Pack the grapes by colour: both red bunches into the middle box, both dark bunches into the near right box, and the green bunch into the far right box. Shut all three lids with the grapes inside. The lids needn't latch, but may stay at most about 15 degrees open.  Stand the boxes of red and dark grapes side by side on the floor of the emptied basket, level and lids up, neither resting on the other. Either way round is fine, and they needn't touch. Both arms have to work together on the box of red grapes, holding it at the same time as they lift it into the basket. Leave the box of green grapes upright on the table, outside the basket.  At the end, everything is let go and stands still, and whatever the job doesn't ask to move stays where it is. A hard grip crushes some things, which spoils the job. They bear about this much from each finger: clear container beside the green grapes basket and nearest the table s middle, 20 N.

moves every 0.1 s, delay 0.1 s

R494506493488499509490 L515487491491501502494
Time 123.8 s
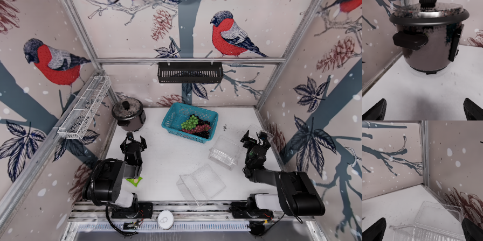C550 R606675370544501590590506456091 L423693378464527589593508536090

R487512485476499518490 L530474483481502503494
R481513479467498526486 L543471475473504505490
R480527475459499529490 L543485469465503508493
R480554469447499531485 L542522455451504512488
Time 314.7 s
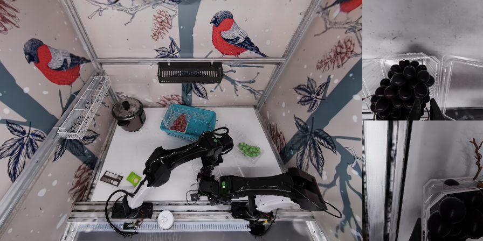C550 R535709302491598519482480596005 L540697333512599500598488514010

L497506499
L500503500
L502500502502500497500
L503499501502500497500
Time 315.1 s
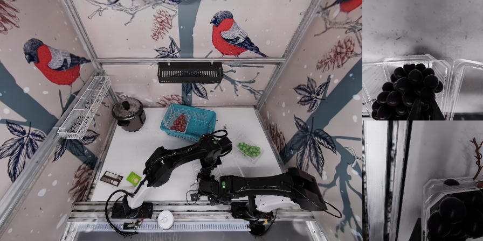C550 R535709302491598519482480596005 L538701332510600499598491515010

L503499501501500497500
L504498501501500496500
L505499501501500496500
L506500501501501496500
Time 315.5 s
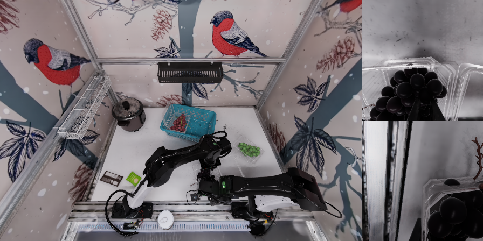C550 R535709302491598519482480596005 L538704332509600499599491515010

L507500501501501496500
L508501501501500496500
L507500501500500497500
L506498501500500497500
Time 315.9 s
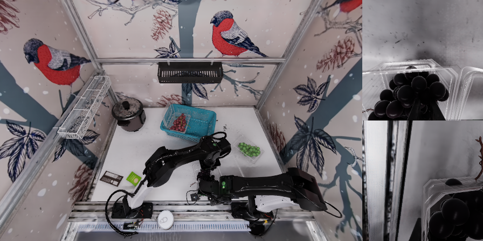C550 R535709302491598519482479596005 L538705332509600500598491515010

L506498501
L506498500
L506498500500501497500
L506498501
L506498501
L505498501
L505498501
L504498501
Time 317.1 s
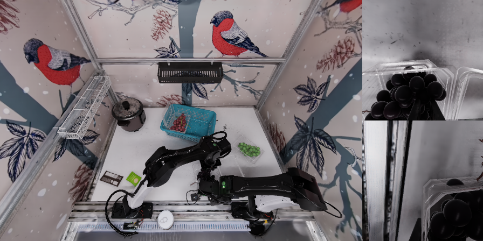C550 R536709302491598519482479596005 L539705333511599500598489515010

hold
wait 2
L500493501
L502487501
L500476503
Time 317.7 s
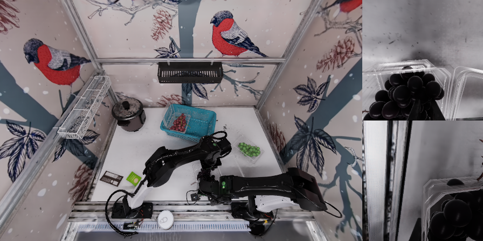C550 R536709302491598519482479596005 L541704333513599501598487514010

L495471504
L484470505499500505500
L475470507498500507500
L472482506497500508500
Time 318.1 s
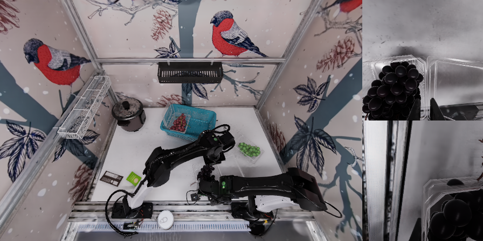C550 R536709302491598519482479596005 L544692335519598503597481513010

L463486507499502508500
L455489507501504508500
L453486506503505507500
R499495500501500500496 L450478508505505504500
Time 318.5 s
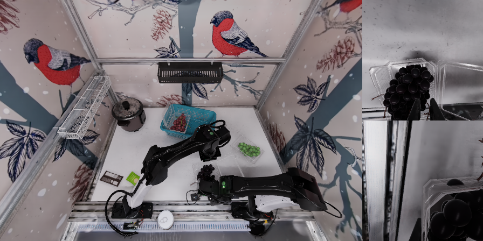C550 R536709302491598519482479596005 L534689339514599502598486511010

R498490500 L450476511507506503500
R497485500502500500496 L448480513508507503500
R499485501 L458486512508506504500
R501479503503501500496 L459490513508506504495
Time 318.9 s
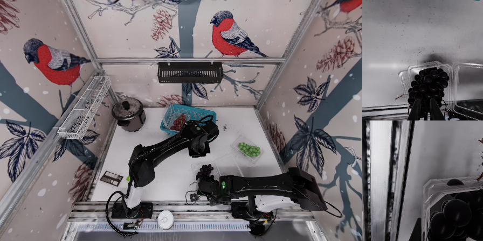C550 R534707301490598519481479596005 L522682341514599505599486506010

R502473505504502499496 L458492515508507504495
R501465506505503500496 L452492518508507504500
R501469506505503500496 L459490516507505503500
R504468507505503499496 L461491517507505503496
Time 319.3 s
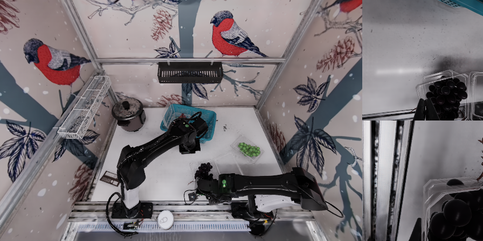C550 R531700301488597520481478596005 L511680346513599510599487500001

R507465508505504497496 L461494517507506504500
R505459509506504497496 L454497520507506504500
R505465509506504498496 L461496517506505504500
R507469511506504497496 L462496517506506504500
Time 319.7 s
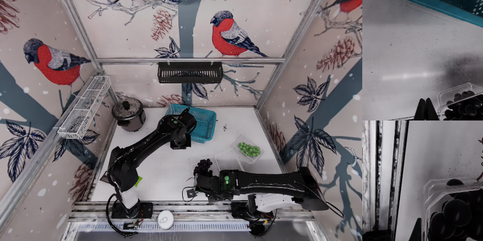C550 R529689302486597522483476596005 L500679352513598514599487495000

R509470514505505495496 L463497518506507504500
R506465516505505496496 L457499520506507504500
R505472515505505496496 L463499516505505503500
R507477522505506495496 L465498516505506503500
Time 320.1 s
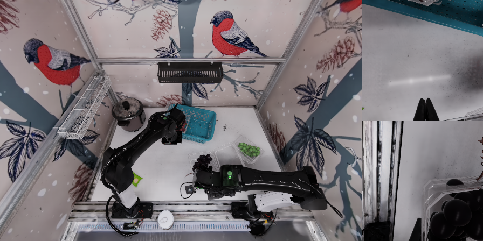C550 R527679303485596524485474595005 L489679359512598518599489491000

R507480528505506494496 L466498517505507502500
R504476535505507495496 L460499521505507502500
R504479529505504496496 L467499515504506502500
R503484531505504496496 L471499516505507502500
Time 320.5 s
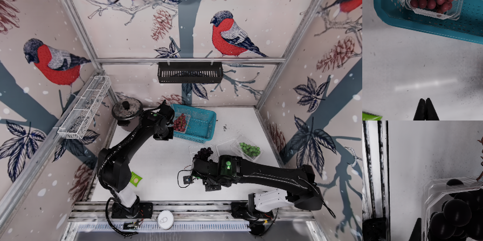C550 R526672310488596526491473596005 L477679367511597522599492487000

R502488534504504495496 L472500518505508501500
R499488540504506495496 L468501522506508501500
R499490533504504496496 L472502518505505501500
R498493532504504496496 L475505520505506501500
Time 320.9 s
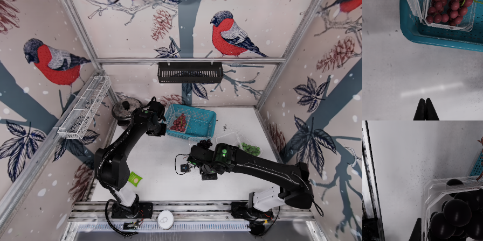C550 R524668320490596527496472596005 L468678374511596527598494482000

R497497534504505496496 L477508522504507501500
R494498542504506497496 L473511528504507501500
R497499534503505497496 L477512524503505501500
R495499535504505498496 L481510528504505501500
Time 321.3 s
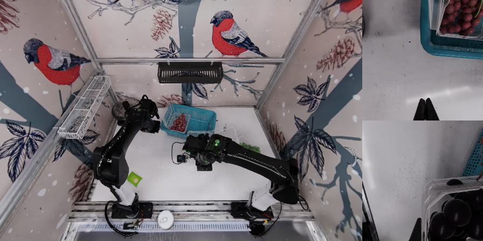C550 R521668329494596528501472596005 L459680381511594531597496478000

R491498538504506499496 L483505533507506500500
R488499544504507499496 L480504539508506500500
R488501548504508498496 L484505543508504499500
R489501548504508498496 L492505543507504499500
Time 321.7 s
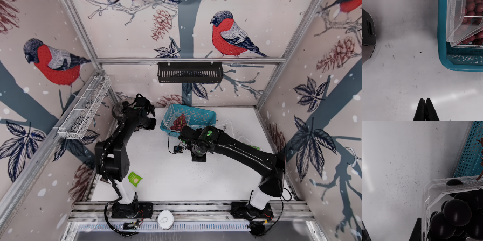C550 R516669340495596529507472596005 L452683390512593535597498474000

R490500545504507498496 L499504542506504499500
R495501546503508497496 L505503540506503499500
R500503546503508496496 L507503538505502498500
R503504542502507496496 L508503533504501498500
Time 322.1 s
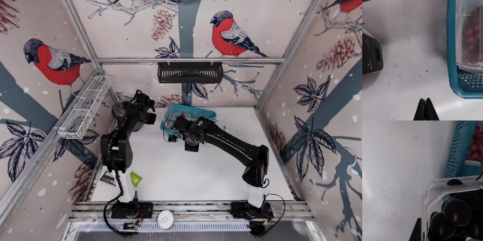C550 R510670354496595530515470594005 L452684403513591540596499471000

R509506542502506495496 L512504534503501498500
R513507543502506495496 L515505535503500498500
R514505537502505495496 L514506529
R517508538501505495496 L516508528501500498500
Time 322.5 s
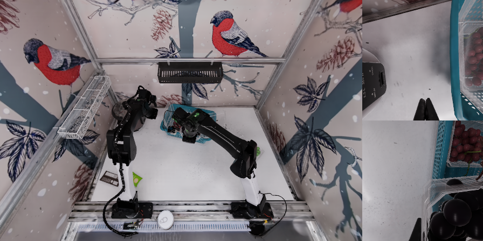C550 R509672367498595531521470593005 L454684415514588545596500470000

R518509537501504495496 L516509529500499498500
R516508532501503496496 L513508526
R517511528500502496496 L509509513
R516512522499501496496 L504510499497499499500
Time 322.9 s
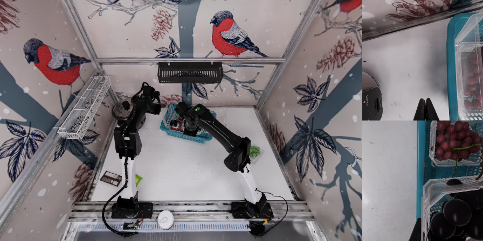C550 R512675378500595532525469592005 L459685425516586548595500469000

R513512520499500497496 L502507496497499499500
R511510515 L502506497
R510509513 L501505497
R508508512 L501505497
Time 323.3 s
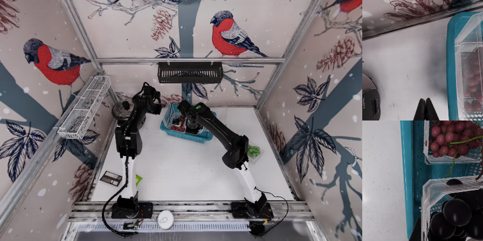C550 R515678383502595530525470592005 L459686426516587547595499470000

R507509512 L501505497
R507511512 L501505497
R507511512 L501504498
R507511512 L502502499
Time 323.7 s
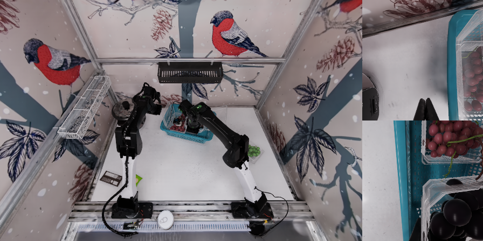C550 R516680385501595531524470592005 L459687425516587546596499470000

R507512512
R507511510
R506509508
R505508506
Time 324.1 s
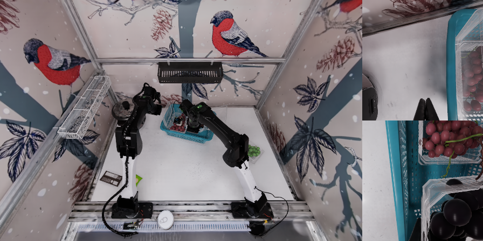C550 R516681387501595531524470592005 L459687425516587546596498471000

R505506506
R505506506
R505506506
R505506505
R504504503
